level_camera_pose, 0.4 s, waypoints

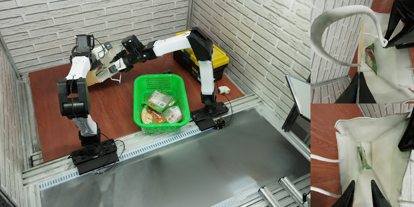R -214 830 1096, -78 55 29, -43 -81 39, 34. L -307 768 1070, -5 58 81, 54 70 -46, 2. Camera 1025, 0 71 70, 100 0 0
R446708524422555529457419539034 L423692518495558581554570454002

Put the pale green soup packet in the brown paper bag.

R461706513426557535462421548040 L423692518495558581554570454000
